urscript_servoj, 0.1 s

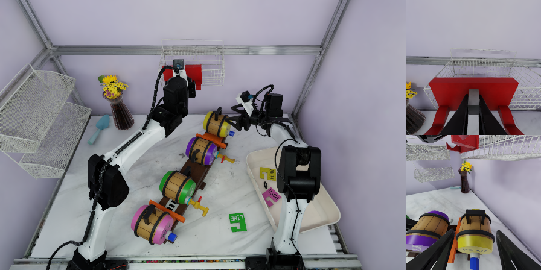R joints -3 118 94 -7 -62 -29, 533 -183 222, 45 86 -25, 88 -47 -1, 68. L joints -35 129 128 0 -35 -1, 580 13 381, 100 -1 -1, -1 -100 2, 16. Camera -126 -55 884, 64 -1 -77, -2 -100 0
servoj([-0.0481, 2.0648, 1.6465, -0.1298, -1.0756, -0.4975]) # right
rq_move(75) # right
servoj([-0.6086, 2.2473, 2.2359, -0.0038, -0.6060, -0.0227]) # left
rq_move(212) # left

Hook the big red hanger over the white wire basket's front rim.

rq_move(72) # right
servoj([-0.5961, 2.2231, 2.1487, 0.0558, -0.5910, -0.0280]) # left
rq_move(255) # left
